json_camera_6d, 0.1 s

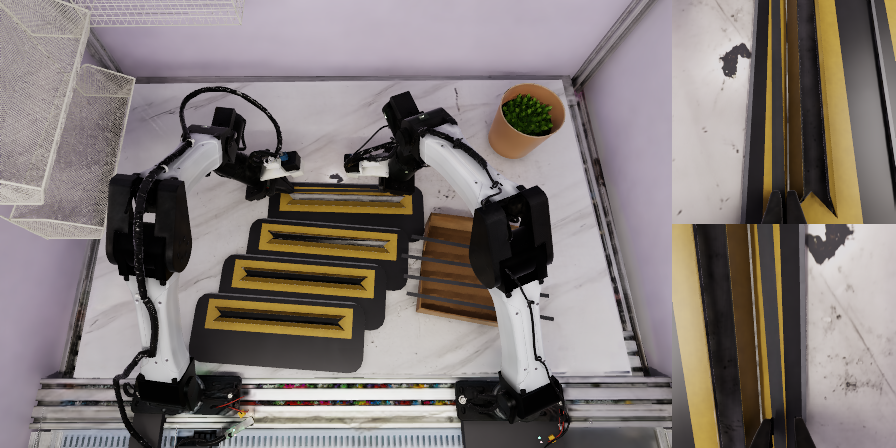R 107 -85 922, -26 32 91, 5 -94 34, 13. L -106 -80 928, 70 28 66, -3 93 -37, 0. Camera 863, 0 -34 -94
{"right": {"position": [0.107, -0.085, 0.922], "rotation": [-0.965, -0.131, -0.228, 0.047, -0.939, 0.340], "gripper": 0.013}, "left": {"position": [-0.106, -0.080, 0.928], "rotation": [0.716, -0.233, -0.658, -0.033, 0.930, -0.365], "gripper": 0.000}}

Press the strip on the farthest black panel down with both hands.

{"right": {"position": [0.108, -0.083, 0.927], "rotation": [-0.966, -0.131, -0.224, 0.047, -0.936, 0.348], "gripper": 0.013}, "left": {"position": [-0.108, -0.065, 0.946], "rotation": [0.742, -0.247, -0.623, -0.038, 0.912, -0.407], "gripper": 0.000}}
